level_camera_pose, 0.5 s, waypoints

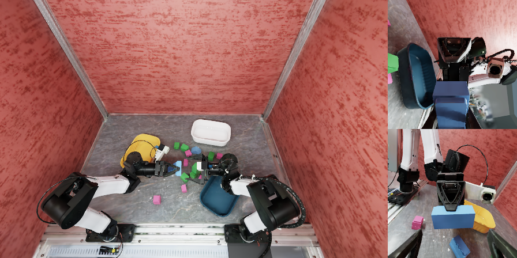R -23 704 341, -100 1 4, 3 -34 94, 83. L -73 706 337, 100 3 1, 3 -94 -34, 31. Camera 906, 0 78 63, 100 0 0
R494676335400501504503466594083 L482676334600503501503406466031

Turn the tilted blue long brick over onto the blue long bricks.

R509676341402499518518473594062 L478678335598518494514409461000
